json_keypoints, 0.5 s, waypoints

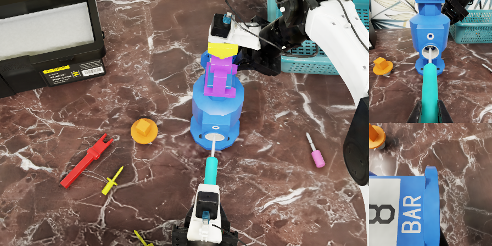R 470 -96 98, 4 56 -83, 99 -10 -2, 9. L 203 -33 108, 95 -12 -30, -12 -99 2, 19. Camera 7 -2 857, 41 1 -91, 0 -100 -1
{"right": {"points": [464.8, -163.0, 197.5, 455.3, -94.7, 98.2, 484.1, -97.6, 97.7]}, "left": {"points": [89.0, -18.7, 143.0, 200.4, -52.4, 107.8, 205.1, -13.4, 107.3]}}

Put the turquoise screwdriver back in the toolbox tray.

{"right": {"points": [465.9, -162.9, 197.8, 459.7, -95.0, 98.5, 479.6, -97.0, 97.9]}, "left": {"points": [95.8, -23.7, 135.7, 207.9, -47.1, 98.6, 210.3, -27.2, 98.6]}}
